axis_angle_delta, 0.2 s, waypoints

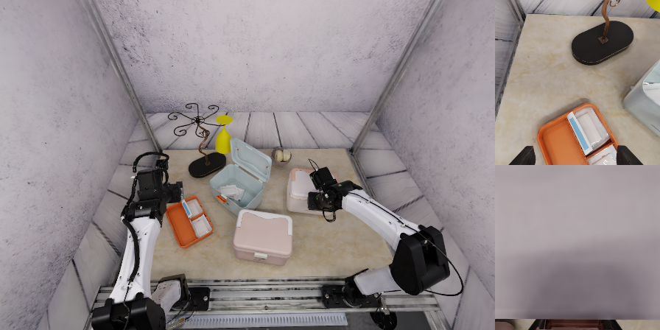R 313 -223 133, 37 -5 -93, -14 -99 0, 43. L 329 349 245, 75 5 -65, 7 -100 0, 60. Camera -121 75 900, 65 -2 -76, -2 -100 1

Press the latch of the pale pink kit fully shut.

right position: -1.3 -0.2 0.1; rotation: 0.09 0.99 0.05 12.6; gripper: 4.0
left position: 0.0 0.0 0.0; rotation: 0.54 0.31 0.78 0.1
